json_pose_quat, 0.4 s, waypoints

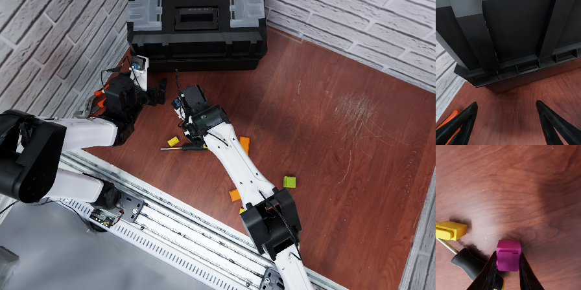R 306 153 20, 8 25 -97, 95 -30 0, 31. L 385 369 68, 86 23 -46, 21 -97 -9, 90. Camera 143 3 754, 20 10 -97, 44 -90 -1
{"right": {"position": [0.306, 0.153, 0.020], "rotation": [0.077, -0.801, -0.585, -0.106], "gripper": 0.031}, "left": {"position": [0.385, 0.369, 0.068], "rotation": [0.095, -0.851, -0.069, -0.512], "gripper": 0.090}}

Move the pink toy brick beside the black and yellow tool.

{"right": {"position": [0.304, 0.151, 0.030], "rotation": [0.079, -0.804, -0.581, -0.102], "gripper": 0.000}}
